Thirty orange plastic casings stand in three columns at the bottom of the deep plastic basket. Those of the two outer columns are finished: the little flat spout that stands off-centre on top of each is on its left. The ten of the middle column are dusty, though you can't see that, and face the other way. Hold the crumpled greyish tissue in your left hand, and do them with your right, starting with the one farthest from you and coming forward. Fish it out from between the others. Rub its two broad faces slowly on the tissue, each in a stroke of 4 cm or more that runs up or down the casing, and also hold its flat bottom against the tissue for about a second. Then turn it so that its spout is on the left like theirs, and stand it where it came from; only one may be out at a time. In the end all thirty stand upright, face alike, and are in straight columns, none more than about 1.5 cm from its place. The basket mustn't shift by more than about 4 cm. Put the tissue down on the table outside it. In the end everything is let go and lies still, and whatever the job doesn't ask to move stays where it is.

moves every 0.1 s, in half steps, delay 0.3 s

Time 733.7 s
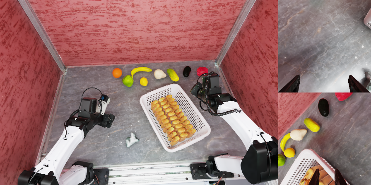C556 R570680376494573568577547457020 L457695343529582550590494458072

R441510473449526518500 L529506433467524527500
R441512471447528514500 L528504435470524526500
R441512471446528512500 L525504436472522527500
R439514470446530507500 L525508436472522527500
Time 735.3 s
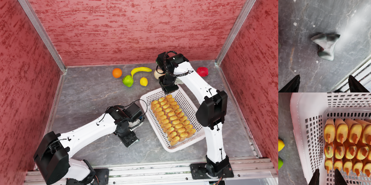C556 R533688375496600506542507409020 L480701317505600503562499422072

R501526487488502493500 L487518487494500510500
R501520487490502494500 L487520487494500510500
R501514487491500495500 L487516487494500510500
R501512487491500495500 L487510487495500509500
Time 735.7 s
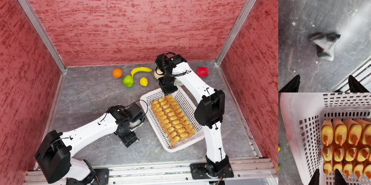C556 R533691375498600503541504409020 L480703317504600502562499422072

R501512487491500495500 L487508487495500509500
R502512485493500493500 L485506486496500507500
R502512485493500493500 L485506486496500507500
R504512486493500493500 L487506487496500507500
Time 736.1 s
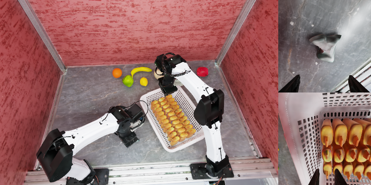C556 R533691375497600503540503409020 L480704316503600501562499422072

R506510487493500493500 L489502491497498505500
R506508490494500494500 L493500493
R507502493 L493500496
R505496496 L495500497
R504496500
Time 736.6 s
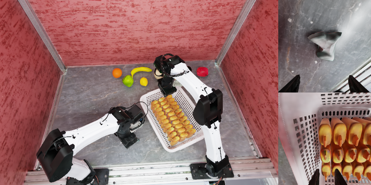C556 R533693374499600500541500409020 L479705315501600500562499422072

R503496502
R501496503
R501496503
R501496503
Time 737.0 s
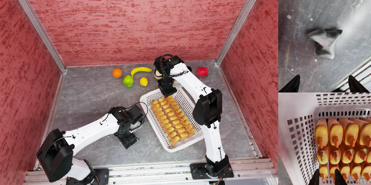C556 R533693373500600499541499409020 L478705315500600499563499422072

R499496502
R499496502
R499496502
R499496502
R499496502
hold
L520510510507502493500
L539520521514502485500
L548536525516502482500
L553544528517502480500
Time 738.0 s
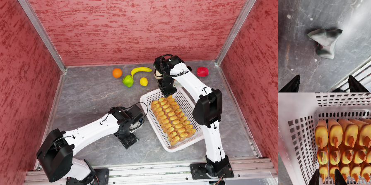C556 R533693373501600499541499409020 L478705315500600499563499422072

L541552521512502484500
L530548516509502489500
L525534513505502491500
L522526514504502493500
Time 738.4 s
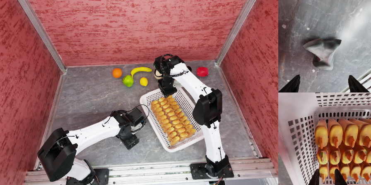C556 R533693373501600499541499409020 L482712316506600504562500421072

L520524510503500495500
L515526507
L511524505
L511516505
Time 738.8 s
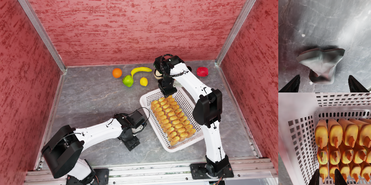C556 R533693373501600499541499409020 L483717317506600505562500421072

L511514505
L511514505502502497500
L509518501
L511514502
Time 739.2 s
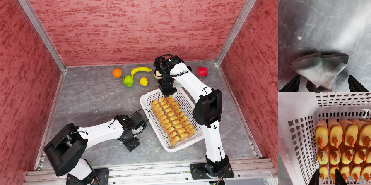C556 R533693373501600499541499409020 L483721317506600504562500422072

L510510504
L509508501
L509508501
L509508501
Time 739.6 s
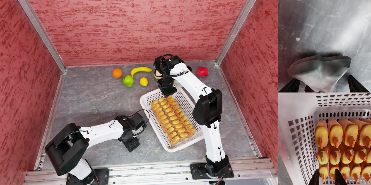C556 R533693374501600499541499409020 L483722316506600504562500422072

L509508501
L509508501
L509508501
L509508501
L509508501
L509508501
L509508501
L509508501
L509508501
L510508504506504490500
L510506506512506484500
L510506506512506484500
L512506507507504488500
L513508506504504493500
L511508505503504495500
L511508505503504495500
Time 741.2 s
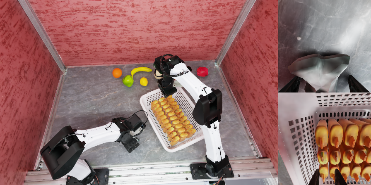C556 R533693374501600499541499409020 L483722317511599508562500421072

L510508506503504495500
L510508506503504495500
L510508506503504495500
L510508506503504495500
L510508506503504495500
L510508506503504495500
L511508505503504495500
L511508505503502495500
L510508506503502495500
L512508507503500495500
L512508507
L511508509
L511508509
L512508507
L512508507
L512508507
L512508507
L512508507
L512508507
L512508507
L511508509
L512508507
L512508507
L512508507
L512506507
L512506507
L512508507
L512506507
L512508507
L512508507
L512508507
L512508507
L512506507
L512508507
L512508507
L512508507
L512508507
L512508507
L512508507
L512508507
L512508507
L512508507
L512508507
L512508507
L512508507
L512508507
L512508507
L512508507
L512508507
L512508507
L512508507
L512508507
L512508507
L511498509
L511486509
L513492510
L514496511
L516496512503500495500
L514496511503500495500
L514496511
L514496511
L515496509
L515496509
L514496511
L513496510
L510496506
L505496503
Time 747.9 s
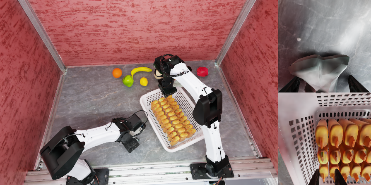C556 R533692374501600499541499409020 L483722317511599509561500421072

L503496502
hold
hold
hold
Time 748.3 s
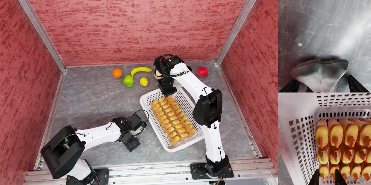C556 R533692374501600499541499409019 L485722318513599510561500421072

hold
hold
L498500499500500500460
L498500499500500500460
L498500499500500500467
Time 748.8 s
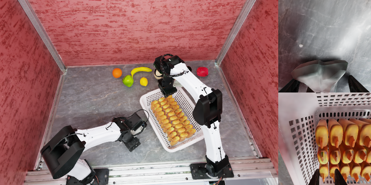C556 R533692374501600499541499409019 L485721318513599510561500421072

L497500498500502500480
L498500499500502500480
L499500497500502500480
L494478494498502503490
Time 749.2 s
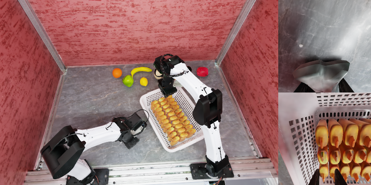C556 R533692374501600499541499409019 L485721318513599510561500421041

L489458491497500505490
L496428500503496499490
L500412507509492494490
L499426506507492493490
L497436512513484489490
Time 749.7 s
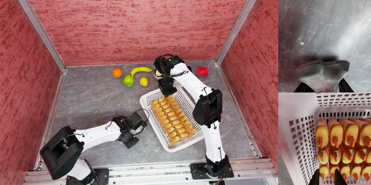C556 R533692374501600499541499409019 L485717318513599510561500421041

L497442520519476484478
L501438529525468478481
L504436535529464471481
L505444538530462469481
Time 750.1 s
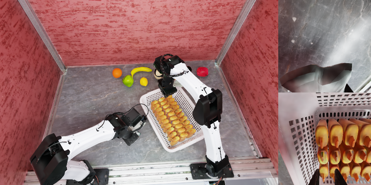C556 R533692374501600499541499409019 L486705320519597517565500424039

L505450538529462468490
L507452539527462467483
L511448540527464463483
R498498503502502501500 L513448541527464460483
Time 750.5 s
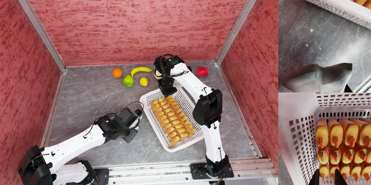C556 R533692374501600499541499409019 L486695324529589534577499436038

R496496507505502503500 L514446539528464458490
R494492510510502504500 L515446540526464457490
R491490511513502506500 L515446540525466455490
R494498506510502504500 L513446541525466452490
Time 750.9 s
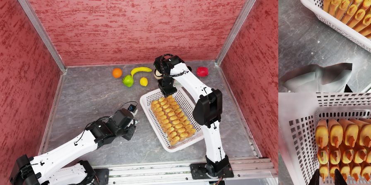C556 R533692374500600500541500409019 L487689328537579549586492450038

R496512502 L513444541526468450490
R497526501499502497500 L513442541524468449490
R498534499496502495500 L514440542525468447490
R498536499494500494500 L513442541523470446490
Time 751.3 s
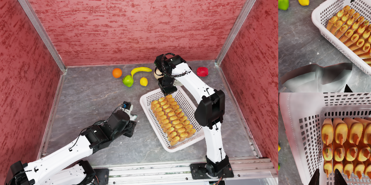C556 R532690375497600506540507409019 L488683332542566562590478462038

R499540497493500493500 L512442538523472444490
R500546496493500493500 L510440537524472442490
R500552496491502492500 L510436537525474440490
R502556497489502491500 L509436536523474439490
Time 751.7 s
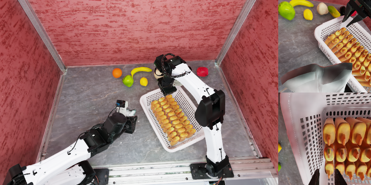C556 R532691376497600506540507409019 L489678337546551573588462471038

R501554498491502492500 L507436535524476437490
R501556498489500491500 L505438534523478436490
R502556497489500491500 L506444532520480440490
R502554497491500492500 L504450524518484452490
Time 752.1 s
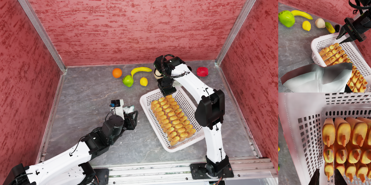C556 R532693376497600506540506409019 L490673341547534581579443478038

R502550497491500492500 L501450522517486454490
R503548495491500492500 L497454520515486456490
R503544495493500493500 L498464518514486457490
R503548495491500492500 L498474518511488460490
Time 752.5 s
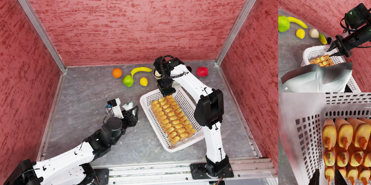C556 R532695376498600505540505408019 L492669344547518587566428479038

R504548493491500492500 L498480518511488460490
R503544495491500492500 L500482516509490463490
R503544495491500492500 L496480510508492472490
R504542493491500492500 L495476504508494479490
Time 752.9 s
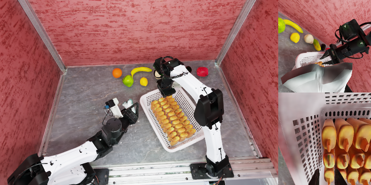C556 R532696376498600504540505408019 L492668347544509589555419481038

R504542493491500492500 L494476501508496484490
R504544493491500492500 L496486500506498490490
R503538495493500493500 L496492500504498493490
R502524497496500495500 L496494500503498495490
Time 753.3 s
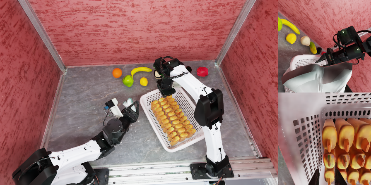C556 R532696376498600504540505408019 L492667348542504591548414481038

R502506501 L497496501
hold
R502496501
R500496500
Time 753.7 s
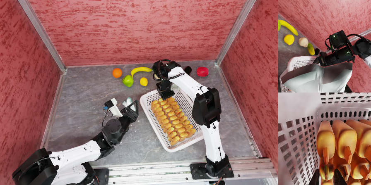C556 R532702375501600500541500409019 L492666348542501591546413480038

hold
hold
hold
hold
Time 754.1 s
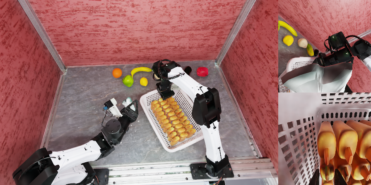C556 R532702375501600501540500408019 L492665348541500591545413480038

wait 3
L495516497489502514490
L487528494479502527490
L480534495471504536490
L480528495468504541490
L479538496461506544490
L477552491457508547490
L473560486455508547490
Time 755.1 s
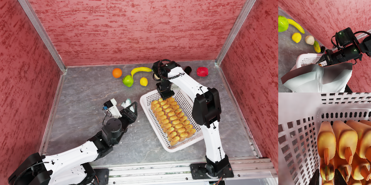C556 R532702375501600501540500408019 L489669348540515590555417489038

L471560482454508545490
L471556482453508542490
L472556485453508539490
L469560481450508540490
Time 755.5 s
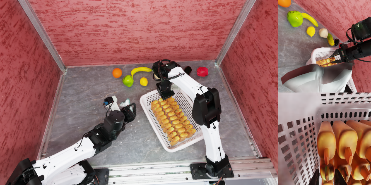C556 R532702375501600501540500408019 L487675347537540584570429502038

L469560478448508536490
L467558473446508535490
L466558472445506532490
L467556470445506529490
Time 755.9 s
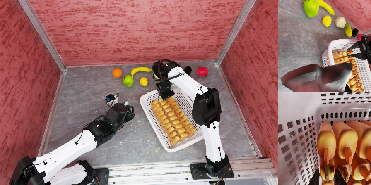C556 R532702375501600501540500408019 L483683347529563572582444516038

L467554473446504528490
L467552473446502523490
L469550474445502520490
L468548471445502520490
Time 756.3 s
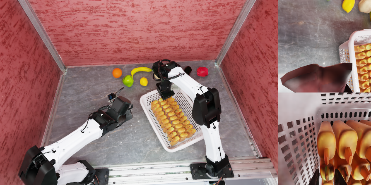C556 R532702375501600501540500408019 L480691345519583553589462527038

L470546472445500518490
L470548472446500516490
L471548475445498513490
L474556477453498511490
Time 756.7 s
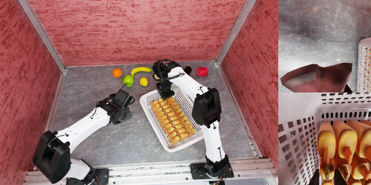C556 R532701375501600501540500408019 L476700344510595530591479536038

L479556480464500509490
L485546479472500507490
L487536483481500505490
L488532485486500503490
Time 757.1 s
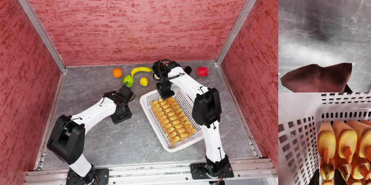C556 R532701375501600501540500408019 L474710344503599510591493541038

L488530488489500503490
L488530485491500504490
L489526487492500502490
L488522485492500502490
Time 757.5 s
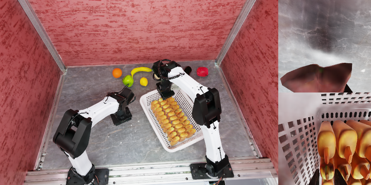C556 R532701375501600501540500408019 L473715343502600505591496541038

L488520485491500504490
L487522483489500503490
L485524482488500504490
L485518482489500503535
